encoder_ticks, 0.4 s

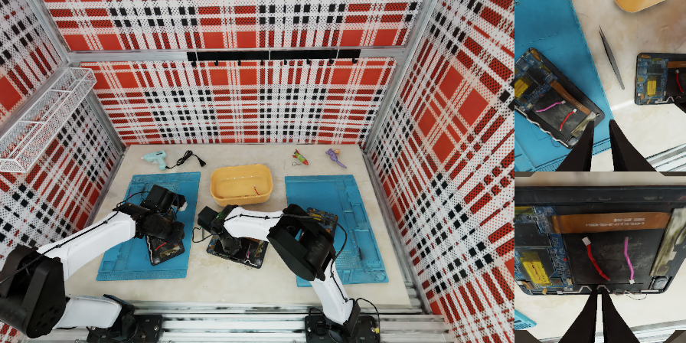R joints 56 118 81 -53 0 73, 210 9 19, -1 0 -100, -30 -95 0, 5. L joints -21 79 46 -39 4 -4, 261 194 80, 26 -16 -95, -30 -95 8, 20. Camera -135 -86 873, 65 2 -76, 1 -100 -2
2686,3395,2967,1447,2045,2874,5,1810,2941,2570,1600,2090,1998,20

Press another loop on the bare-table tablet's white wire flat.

2672,3305,2875,1484,2050,2858,4,1810,2941,2570,1600,2090,1998,21
